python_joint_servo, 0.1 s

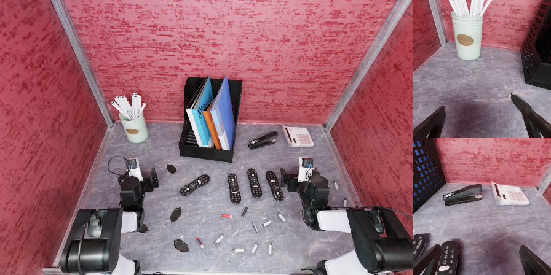R joints 3 88 20 49 2 1, 390 -294 110, 95 1 -32, 2 -100 2, 97. L joints 2 88 19 51 -3 -7, 384 329 110, 95 9 -31, 12 -99 9, 97. Camera -111 81 910, 65 -1 -76, -1 -100 1
right.servo_j([0.053, 1.542, 0.357, 0.858, 0.031, 0.012])
right.gripper.move(0.097)
left.servo_j([0.033, 1.540, 0.333, 0.889, -0.054, -0.113])
left.gripper.move(0.097)

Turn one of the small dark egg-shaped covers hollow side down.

left.servo_j([0.012, 1.461, 0.361, 0.702, -0.045, -0.082])
left.gripper.move(0.090)
